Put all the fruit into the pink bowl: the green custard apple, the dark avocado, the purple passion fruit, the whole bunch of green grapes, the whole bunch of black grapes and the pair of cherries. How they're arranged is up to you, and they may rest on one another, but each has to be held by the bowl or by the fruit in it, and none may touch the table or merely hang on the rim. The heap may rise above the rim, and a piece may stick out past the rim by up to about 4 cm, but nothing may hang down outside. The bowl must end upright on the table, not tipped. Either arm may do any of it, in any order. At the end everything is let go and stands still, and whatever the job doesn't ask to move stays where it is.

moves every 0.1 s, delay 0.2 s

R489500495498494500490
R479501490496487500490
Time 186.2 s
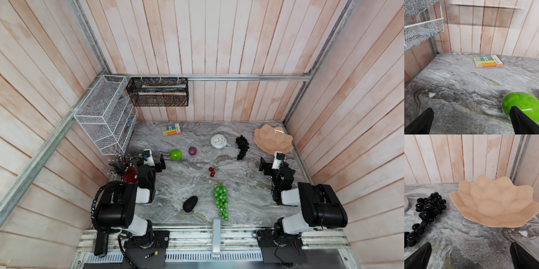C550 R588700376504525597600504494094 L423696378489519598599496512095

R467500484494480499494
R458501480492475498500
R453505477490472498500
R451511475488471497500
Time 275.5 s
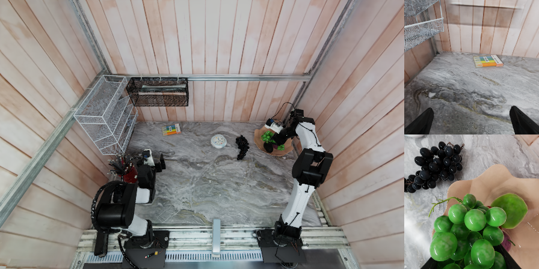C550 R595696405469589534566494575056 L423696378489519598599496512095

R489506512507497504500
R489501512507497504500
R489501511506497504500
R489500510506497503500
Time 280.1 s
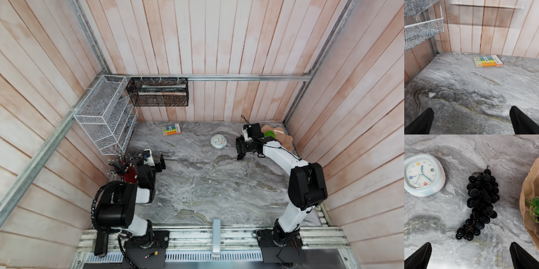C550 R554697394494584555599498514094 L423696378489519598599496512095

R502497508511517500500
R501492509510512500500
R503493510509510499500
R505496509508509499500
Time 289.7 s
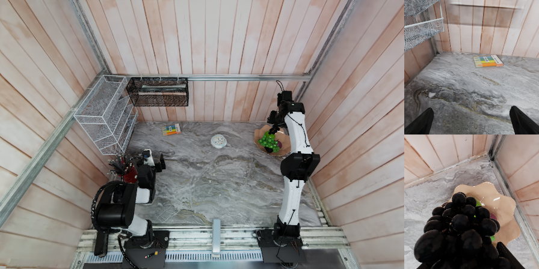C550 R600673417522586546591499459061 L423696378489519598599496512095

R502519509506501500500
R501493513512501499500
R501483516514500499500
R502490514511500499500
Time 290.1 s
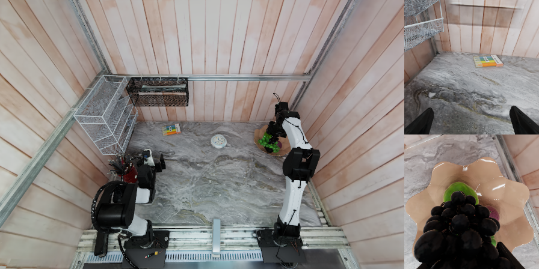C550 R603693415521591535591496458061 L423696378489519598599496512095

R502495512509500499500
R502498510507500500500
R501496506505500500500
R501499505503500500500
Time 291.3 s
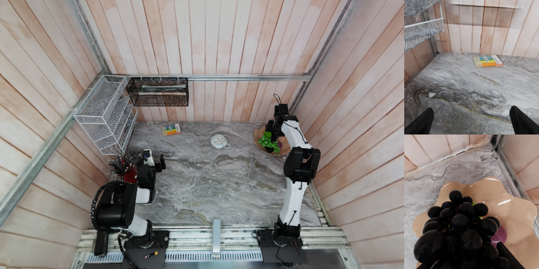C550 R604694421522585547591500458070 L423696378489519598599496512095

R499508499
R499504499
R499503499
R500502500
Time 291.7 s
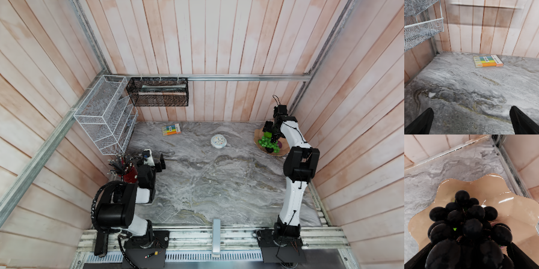C550 R603697421522586546591499458086 L423696378489519598599496512095

hold
hold
hold
hold
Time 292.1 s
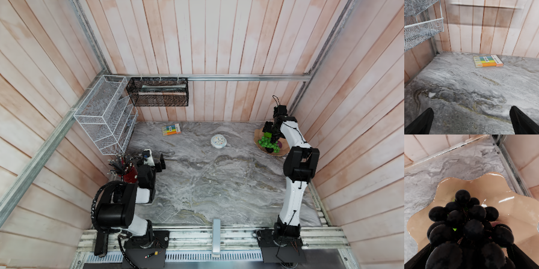C550 R603698421522587545591499458086 L423696378489519598599496512095

R500485500
R499473500
R499462492
R499459483
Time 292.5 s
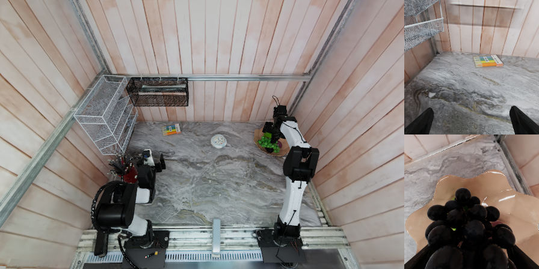C550 R603696421521587544591499458086 L423696378489519598599496512095

R498463469500500500508
R498456462502500499508
R498451457504500499505
R499451458505500499500
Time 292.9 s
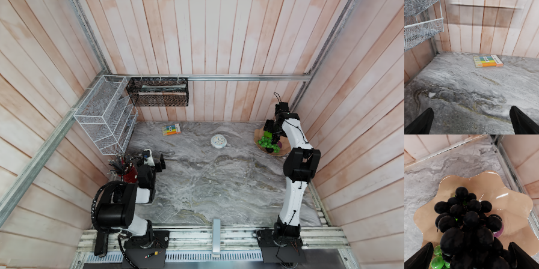C550 R603691417521588542591499458092 L423696378489519598599496512095

R500459461504500499500
R501468464
R502479475
R502486484
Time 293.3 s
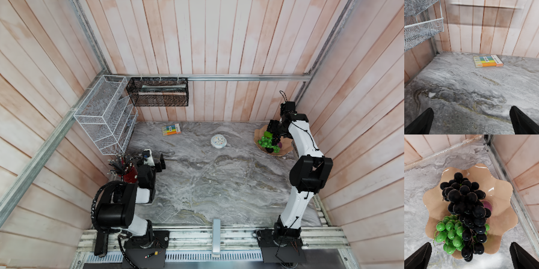C550 R602678404521587545591500458094 L423696378489519598599496512095

R502490491
R501491493
R501490493
R502489494
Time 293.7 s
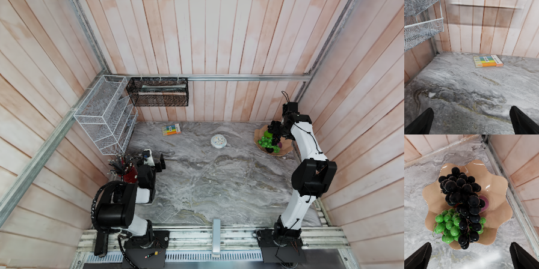C550 R602678402521587544591500458094 L423696378489519598599496512095

R502489495
R502490497
R501494498
hold
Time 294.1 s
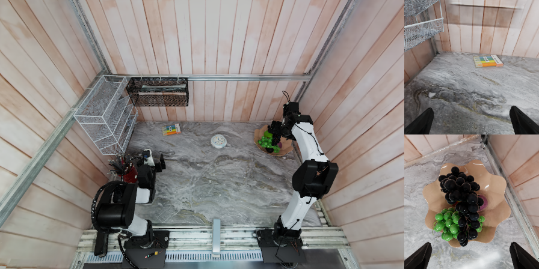C550 R602676401521587545591500458094 L423696378489519598599496512095

R500502500
R500503500
R500502500
R500502500
hold
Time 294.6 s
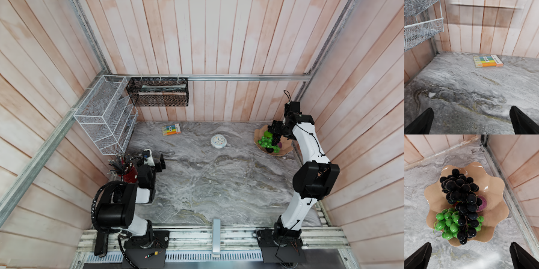C550 R602674400521586546591500458094 L423696378489519598599496512095

hold
hold
hold
hold
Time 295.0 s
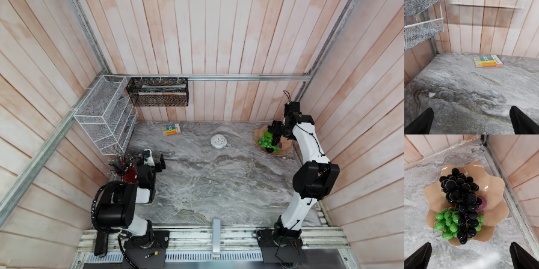C550 R602675400521586546591500458094 L423696378489519598599496512095

hold
hold
hold
hold
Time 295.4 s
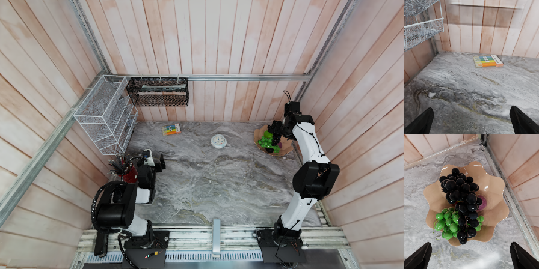C550 R602675400521586546591500458094 L423696378489519598599496512095

hold
hold
hold
hold
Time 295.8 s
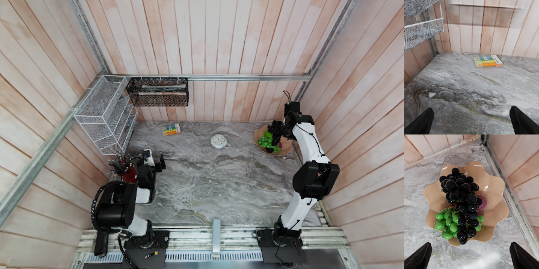C550 R602675400521586546591500458094 L423696378489519598599496512095

done
